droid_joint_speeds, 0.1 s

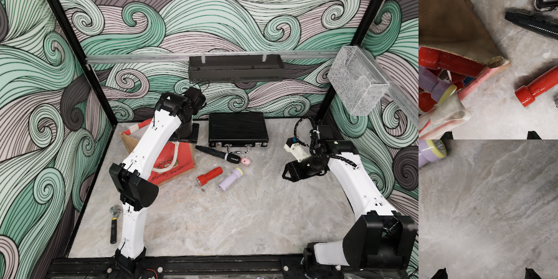R joints -3 78 68 -65 -18 -20, 279 -265 169, 28 29 -92, 37 -91 -18, 58. L joints -30 120 139 -96 -14 -23, 384 131 254, 33 9 -94, -7 -99 -12, 55. Camera -161 25 879, 66 2 -75, -1 -100 -3

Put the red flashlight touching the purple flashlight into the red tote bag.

[0.00, 0.00, 0.00, 0.00, 0.00, 0.00, 0.37, -0.14, 0.04, -0.37, 0.13, 0.16, 0.38, 0.39]
